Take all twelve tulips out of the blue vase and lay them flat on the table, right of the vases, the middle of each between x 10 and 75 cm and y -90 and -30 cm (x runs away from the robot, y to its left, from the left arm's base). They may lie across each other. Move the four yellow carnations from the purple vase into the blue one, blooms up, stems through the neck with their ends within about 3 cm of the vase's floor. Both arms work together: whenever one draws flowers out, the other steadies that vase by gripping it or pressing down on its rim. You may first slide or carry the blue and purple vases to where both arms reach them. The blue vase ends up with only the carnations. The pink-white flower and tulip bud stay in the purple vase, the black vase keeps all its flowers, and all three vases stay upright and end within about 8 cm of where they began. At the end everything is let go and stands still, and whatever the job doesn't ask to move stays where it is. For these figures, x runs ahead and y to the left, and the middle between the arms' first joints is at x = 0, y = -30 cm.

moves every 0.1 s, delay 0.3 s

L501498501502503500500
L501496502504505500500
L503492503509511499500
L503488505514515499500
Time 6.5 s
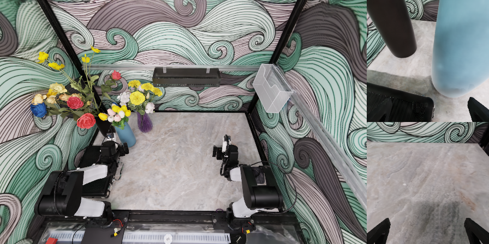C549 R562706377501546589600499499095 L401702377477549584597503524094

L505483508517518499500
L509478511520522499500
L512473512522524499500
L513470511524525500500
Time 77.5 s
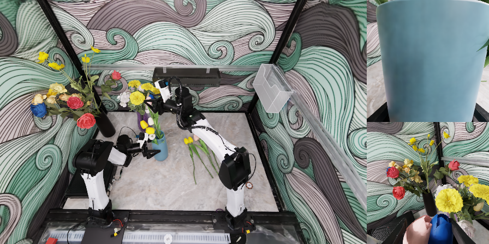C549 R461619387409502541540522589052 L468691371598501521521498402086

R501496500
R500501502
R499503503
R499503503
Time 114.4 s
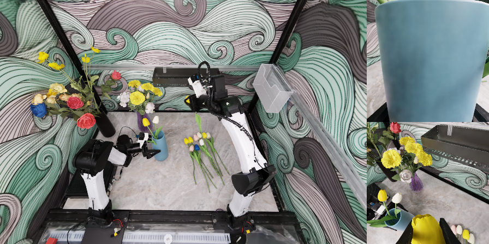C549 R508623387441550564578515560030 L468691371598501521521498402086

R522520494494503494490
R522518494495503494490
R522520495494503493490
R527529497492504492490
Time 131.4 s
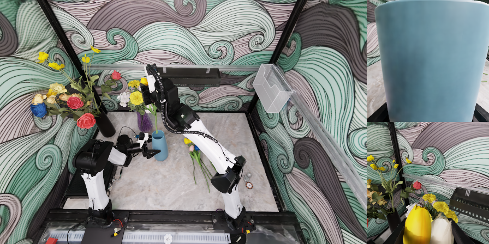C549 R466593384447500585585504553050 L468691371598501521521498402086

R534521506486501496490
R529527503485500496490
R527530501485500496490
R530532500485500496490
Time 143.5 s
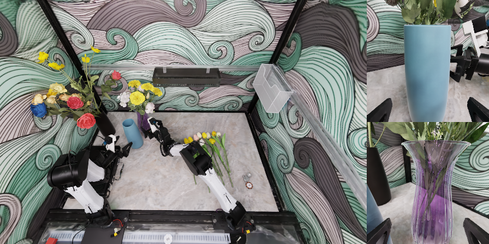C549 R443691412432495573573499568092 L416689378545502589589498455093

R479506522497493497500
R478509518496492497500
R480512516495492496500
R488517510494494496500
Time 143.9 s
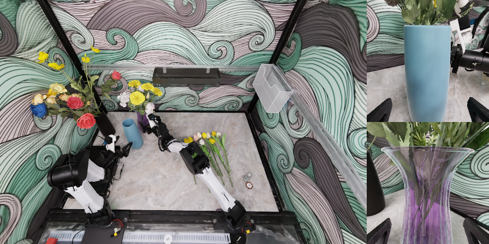C549 R439689421431491572572499569092 L416689378545502589589499455093

R496519506494496495500
R500520503493498495500
R502512502496498497500
R502507502497499499500
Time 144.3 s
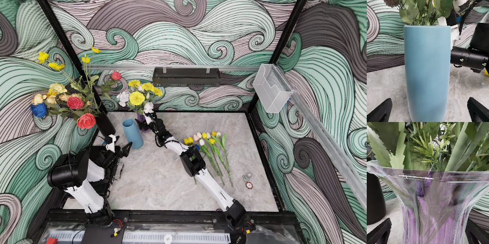C549 R432688425427490568568498573092 L416689378545502589589499455093

R502505502
R502505502
R502505502
R502504502498500499468
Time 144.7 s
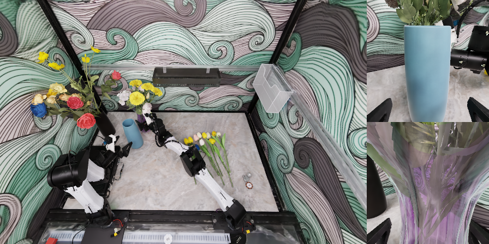C549 R432691425426494567567499574092 L416689378545502589589499455093

R501504501498500499468
R499504499499500499481
R499504499499500499481
R499504499499500499481
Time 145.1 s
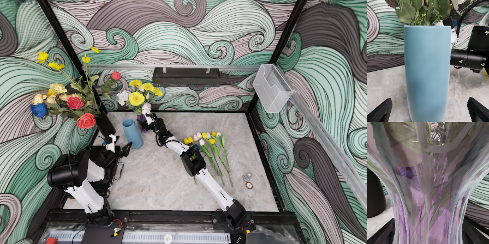C549 R433691426426495567567499574080 L416689378545502589589499455093

R499504499
R499504499
R499494499
R499484499
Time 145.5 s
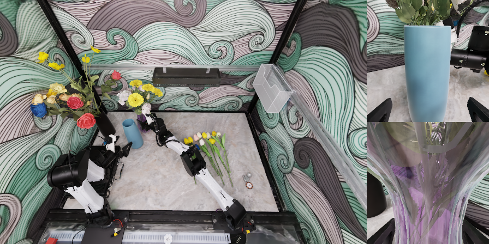C549 R433691426426495567567499574080 L416689378545502589589499455093

R501475496
R503466493
R512467482
R520467472
R526468465503500503490
R527468464505500505490
R526468464507500506490 L505491492499501501500
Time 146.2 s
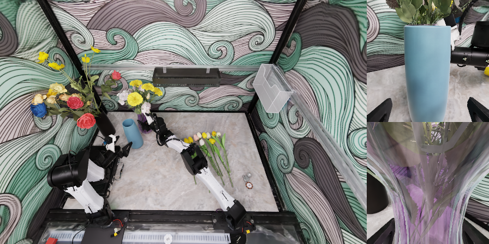C549 R435690423426501567567500574080 L416689378545502589589499455093

R526468464507500506490 L510482483498501502500
R524468466507500505490 L515476474497502502500
R521468468507500505490 L518483470492503502500
R516468473507500505490 L518499474488503501500
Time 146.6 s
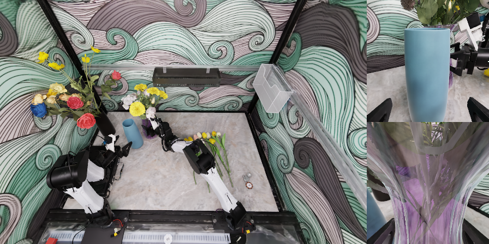C549 R445690411426503567567501574080 L416686377545500589589500455093

R516468473507500506490 L519507475484503500500
R517468471507500506490 L520511475482503500500
R516468472507500505490 L518512477482503500500
R516468472507500505490 L519507479482503501500
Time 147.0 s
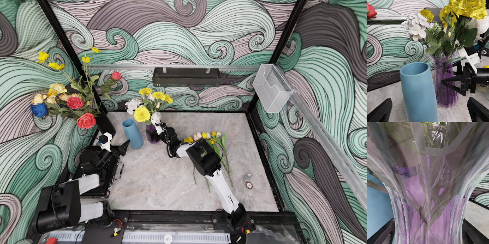C549 R452690402426504567567501574080 L420669369547495588588507453093

R517468472507499505490 L519502482482502502500
R516467473508499506490 L519499484484502502500
R516467473508499506490 L519496484485502503500
R517467472508500506490 L520498485484501503500
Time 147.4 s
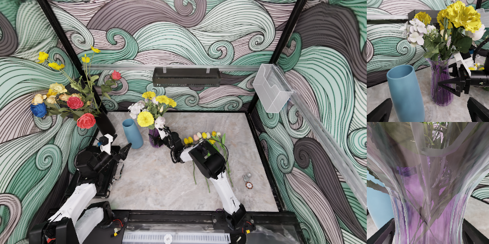C549 R458690394426504567567501574080 L427663360551501586586505449093

R516468472508499506490 L519498487485501504500
R516468473508499506490 L520496488486501505500
R515468473508499506490 L520494489486501505500
R514467476508500506490 L520492490488501505500
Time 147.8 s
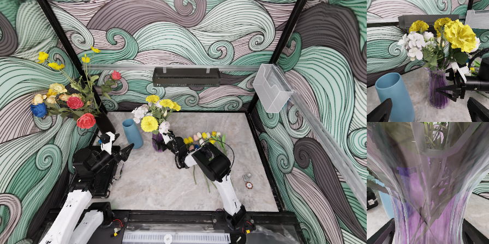C549 R464690386426504567567501574080 L434654354555507583583504445093

R511467479508500506490 L521490490488500506500
R509468482508500506490 L521491492488500506500
R508467485509499506490 L519493494488500506500
R505467489509499507490 L518492494489499506500
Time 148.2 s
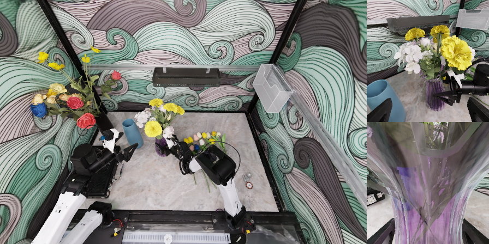C549 R469690379426505567567501574080 L442645349559513580580503441093

R502467493509499507490 L520490493488499506500
R500467495509500507490 L520490493489499506500
R500471496509500506490 L520487494490499506500
R500474496508500506490 L518491494490498507500
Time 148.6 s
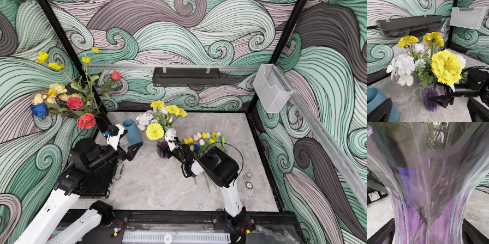C549 R472690376426505567567501574080 L450637346561519577578502437093

R499476496508499506490 L517492494490499507500
R499477496508499506490 L510500497492498506500
R499480497508499506490 L507503499493498505500
R499483497508499506490 L508505498493498506500
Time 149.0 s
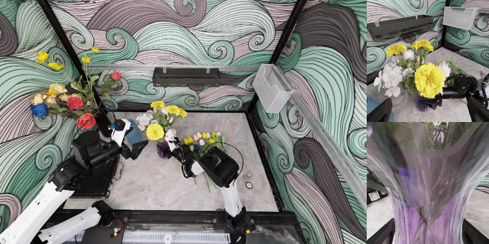C549 R472690375426505567568501574080 L459628342564525573575501434093

R499486498508500506490 L510499497494499505500
R499485498508500506490 L507500498496499503500
R498489498507500505490 L502505500496499503500
R498492498507499505490 L500510501496499503500
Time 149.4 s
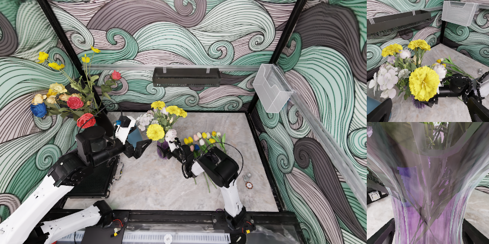C549 R472690375426504567568501574080 L462625341563531571575501433093

R498494498506499505490 L501509501497499503500
R498496498506499504490 L502507501497499503500
R499499499505500503490 L502507501498499502500
R499502499504500503490 L502505501
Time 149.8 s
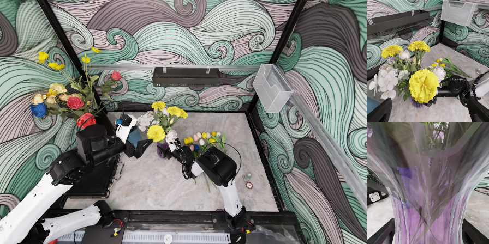C549 R472690375426501567567501574080 L463624341563533571575500434093

R499502499503500502490 L501504500
R499501498 L501503500
R498501498 L501502500
R498501499 L501502500
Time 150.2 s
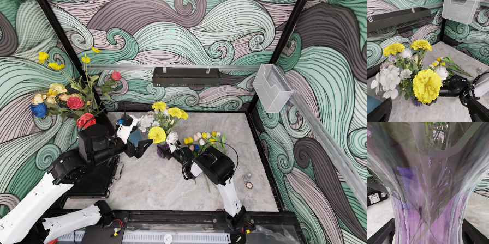C549 R472691375426497567567500574080 L463625341562534571575500434093

R498501499
R498501499
R499501499
hold
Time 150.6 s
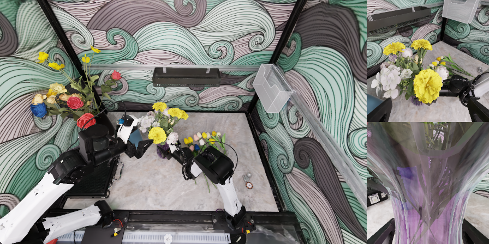C549 R472691375426497567567500574080 L463626341561535571576501435093

hold
hold
hold
L505499510499500504500
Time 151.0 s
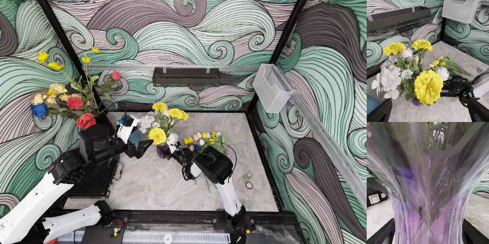C549 R472691375426496567567499574080 L463626341561535571576501434093

L510496520498499507500
L515490530498498510500
L518489536498498513500
L514491533498498514500
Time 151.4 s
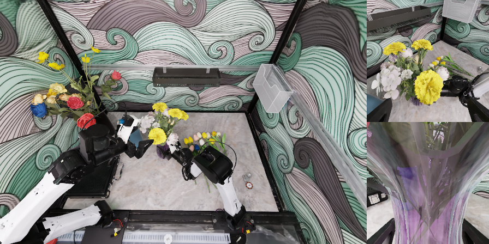C549 R472691375426496567567499574080 L464625342561536571576501434093

L513493531499498512500
L513496531499498511500
L514501531499498510500
L517509531499498508500
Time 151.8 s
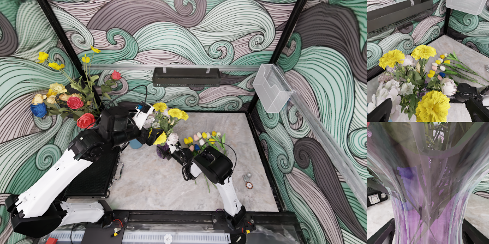C549 R472691375426496567567499574080 L473623353555546569576506435093

L518513530500499505500
L517512528501499503500
L519510530503500501500
L521508532504500499500
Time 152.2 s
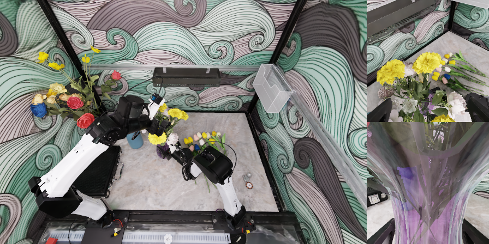C549 R472691375426496567567499574080 L479625363550552569576511436093

L519508531505500499500
L516509530505500498500
L513507528505500498500
L510508526505500498500
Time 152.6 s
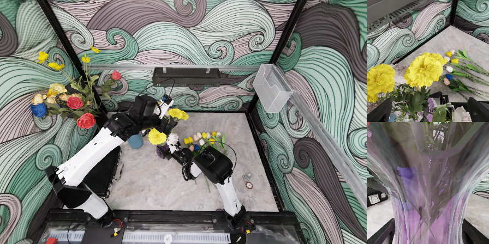C549 R472691375426496567567499574080 L486634371548556567576512436093

L506507520504500499495
L502506514502500500495
L500502510502500500494
L499500509502500500494
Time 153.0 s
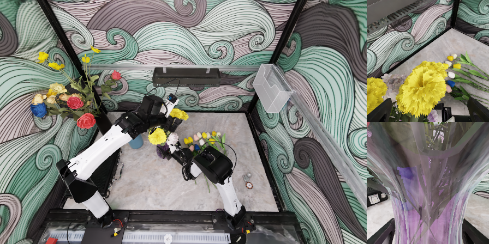C549 R472691375426496567567499574080 L491637377549554569576513436093

L498500508502500500494
L498501508502500500494
L498501507501500500494
L500503504500500500494
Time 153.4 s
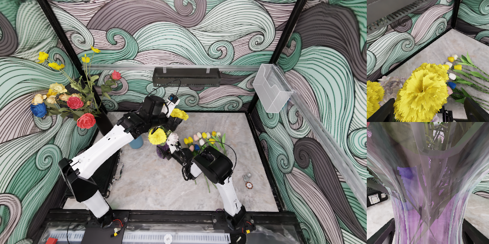C549 R472691375426496567567499574080 L491638378549553569576513436084

L501503501500500500494
L501501499500501500494
L501500499500501500494
L501499499500500500494
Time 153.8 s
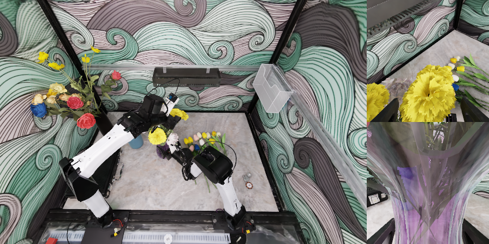C549 R472691375426496567567499574080 L490638381548552571577514437075

L500499499500500500494
L500499499500500500494
L500499499500500500494
L500499499500500500494
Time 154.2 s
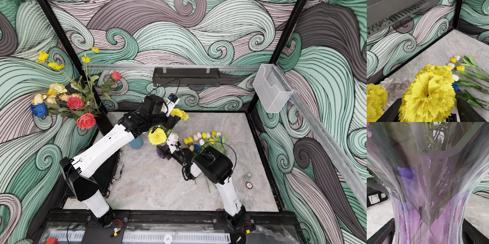C549 R472691375426496567567499574080 L491638381548552570576514437066

L500499499500500500494
L500499499500500500494
L500499499500500500494
L500499499500500500494
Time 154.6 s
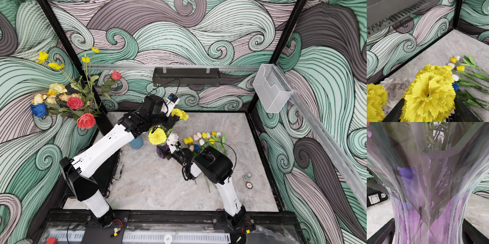C549 R472691375426496567567500574080 L491638381548552570576514437057

L500499499500500500494
L500499499500500500495
L500499499500500500495
L497487496501499498507
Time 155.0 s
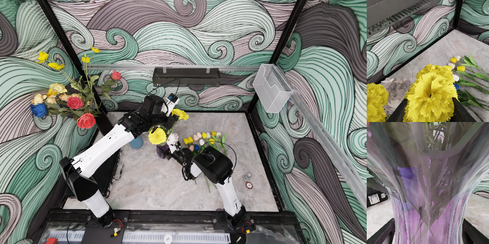C549 R472691375426496567568500574080 L491638381548552571576514437052

L493476493502499497500
L487455489504497495500
L481438484507496492500
L477426480508495490500
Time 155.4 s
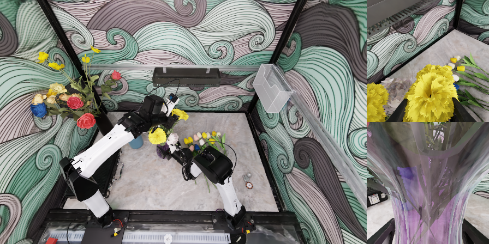C549 R472691375426496567568500574080 L490638381548552570576514437052

L473424476509495489500
L470426473510493488500
L467429470511492488500
L464433467512491487500
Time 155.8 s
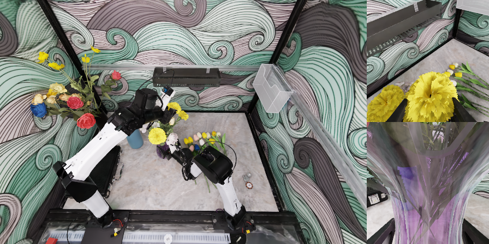C549 R472691375426496567568500574080 L488622377551545574578512439052

L463433465513491486500
L465443467512491486500
L468450471511491486500
L469452472511492486500
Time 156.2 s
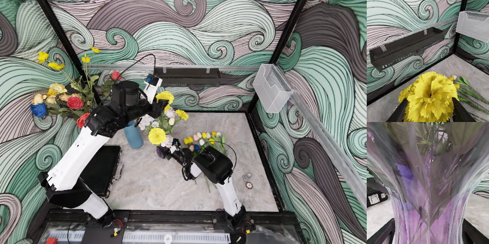C549 R472691375426496567568500574080 L480602369551531580583509444052

L470453472512492485500
L469449470512492485500
L467445467513492484500
L465441466514492484500
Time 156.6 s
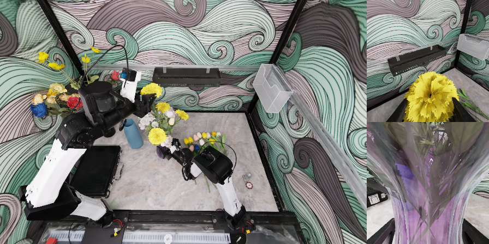C549 R472691375426496567568500574080 L470586359549515586587504450051

L462438465514492483500
L457446469512490486500
L455457475510489490500
L455470480508488494500
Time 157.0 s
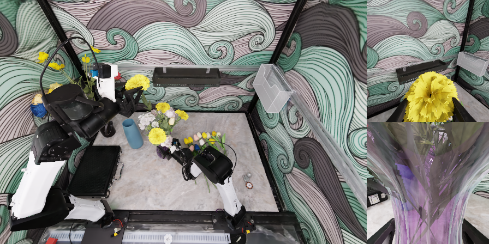C549 R472691375426496567568500574080 L463572349545498589589499454051

L454482485505487499500
L453490488503486502500
L450495490502485504500
L464501495501488504500
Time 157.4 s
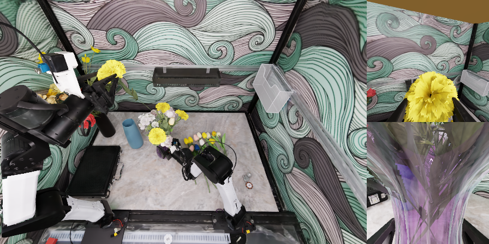C549 R472691375426496567568500574080 L450557341536483592592492463051

L467503496500489504500
L471504497499490505500
L471505499499490505500
L475505498499492505500
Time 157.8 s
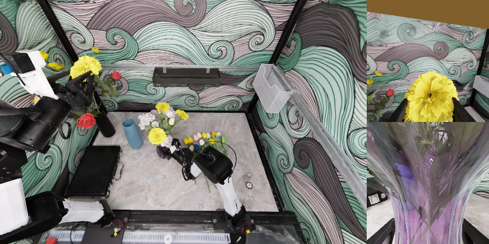C549 R472691375426496567568500574080 L436554337524479595596493474051

L482505497499495505500
L491504497499499504500
L494504497499500504500
L494503497499500503500
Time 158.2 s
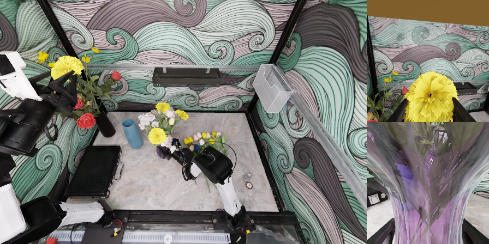C549 R472691375426495567568500574080 L426554336513478597599495485051

L492503497499499503500
L492502496
L492502497499499502500
L493503497499499502500
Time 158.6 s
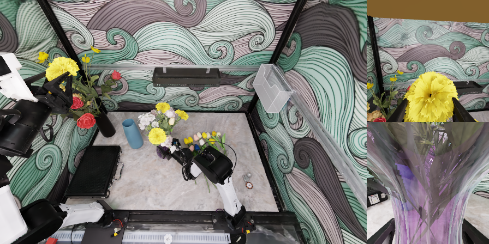C549 R472691375426495567568500574080 L423554336511479597599498488051

L496502497
L499503499
L501503499
L501502499
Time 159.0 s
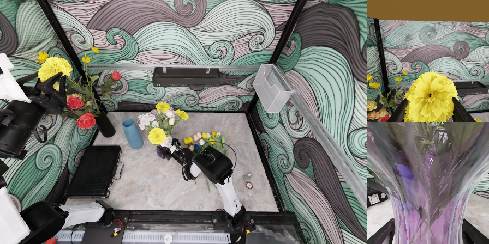C549 R472691375426496567568500574080 L419554335508479597600499491051

L500502499
L500502499
hold
hold
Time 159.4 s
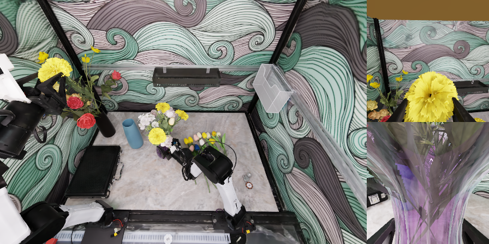C549 R472691375426496567568500574080 L419554335509479597600500491051

hold
hold
hold
hold
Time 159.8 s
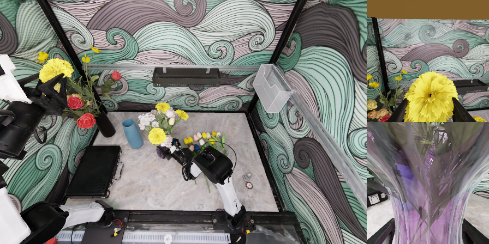C549 R472691375426496567568500574080 L420555335509480598600501490051

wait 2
L505505510498500501500
L511509520497500502500
L517516531494501503500
L521520538492501504500
L522519538492501504500
